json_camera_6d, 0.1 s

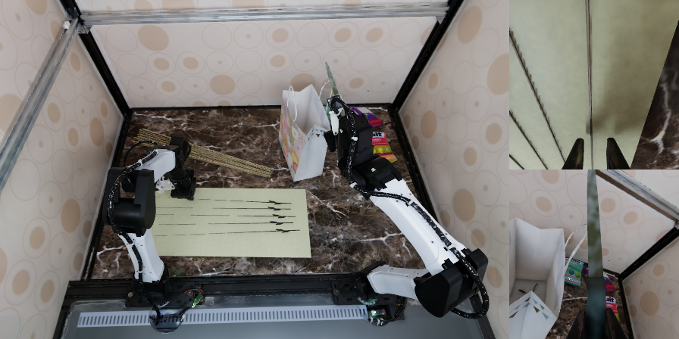R 241 -137 830, 13 -65 75, 89 -26 -38, 17. L -223 90 1076, 15 54 83, 6 -84 54, 19. Camera 985, 0 -53 -85
{"right": {"position": [0.241, -0.137, 0.830], "rotation": [-0.439, -0.713, -0.546, 0.889, -0.257, -0.379], "gripper": 0.017}, "left": {"position": [-0.223, 0.090, 1.076], "rotation": [-0.987, 0.031, 0.157, 0.059, -0.841, 0.538], "gripper": 0.019}}

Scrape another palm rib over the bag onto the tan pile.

{"right": {"position": [0.241, -0.137, 0.830], "rotation": [-0.440, -0.713, -0.546, 0.889, -0.258, -0.379], "gripper": 0.000}, "left": {"position": [-0.224, 0.093, 1.076], "rotation": [-0.988, 0.029, 0.151, 0.059, -0.835, 0.547], "gripper": 0.020}}
